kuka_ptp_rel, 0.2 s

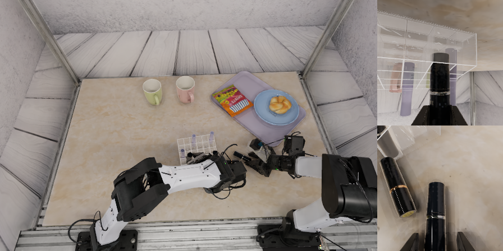R joints -7 91 25 2 -45 -54, 280 -223 17, 41 66 -63, 84 -54 -2, 39. L joints -69 123 88 -65 -55 75, 263 13 90, 73 39 -56, -49 87 -4, 19. Camera -83 26 873, 53 -1 -85, -3 -100 -1

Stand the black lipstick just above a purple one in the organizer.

R: PTP_REL {A1 0.14, A2 -0.23, A3 -0.41, A4 0.60, A5 0.37, A6 0.62}
R: GRIP(39.6)
L: PTP_REL {A1 -0.01, A2 -0.04, A3 -0.04, A4 0.07, A5 0.00, A6 0.01}
L: GRIP(11.7)
